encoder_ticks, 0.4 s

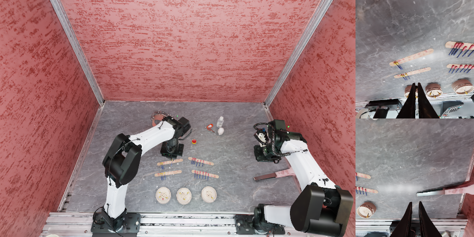R joints -8 76 59 -61 -3 -8, 255 -336 136, 21 0 -98, 0 -100 0, 13. L joints -39 113 90 -70 4 -31, 271 73 87, -9 0 -100, -15 -99 1, 4. Camera -124 56 882, 63 -1 -77, 1 -100 1
1952,2917,2717,1354,2019,1959,13,1609,3339,3071,1248,2088,1700,4

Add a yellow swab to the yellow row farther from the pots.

1952,2917,2717,1354,2019,1959,14,1725,3405,3114,1177,2173,1598,0
